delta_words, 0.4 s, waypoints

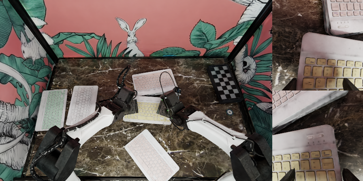R 142 790 320, -9 86 50, 94 24 -24, 66. L -48 792 334, 21 87 45, 97 -25 3, 66. Camera 865, -1 88 48, 100 2 0

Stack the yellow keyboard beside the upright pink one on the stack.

R left 27 up 18 away 4 tipaway 1 ccw 3 tipleft 5 close 1 L right 23 up 22 away 2 tipaway 1 cw 3 tipright 4 open 1
